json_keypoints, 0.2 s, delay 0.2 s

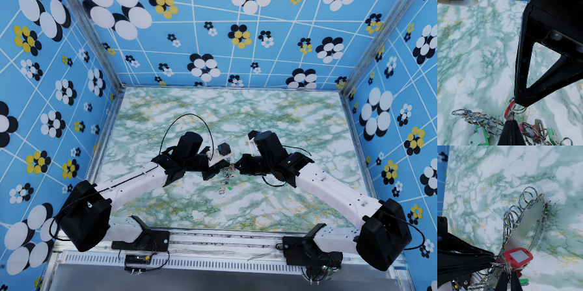R 242 -35 154, 27 63 -73, 20 -78 -59, 3. L 247 8 152, 24 -81 -54, -96 -26 -3, 1. Camera -115 12 918, 50 3 -87, 5 -100 -1
{"right": {"points": [209.1, -109.9, 241.7, 239.5, -25.5, 161.1, 244.2, -43.7, 147.2]}, "left": {"points": [218.8, 105.1, 216.3, 236.8, 5.2, 151.3, 257.3, 10.9, 151.8]}}

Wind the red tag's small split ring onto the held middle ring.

{"right": {"points": [217.3, -109.0, 238.4, 239.6, -26.9, 153.2, 243.6, -42.6, 141.5]}, "left": {"points": [221.1, 104.9, 219.3, 238.2, 4.4, 155.3, 257.7, 7.3, 159.0]}}
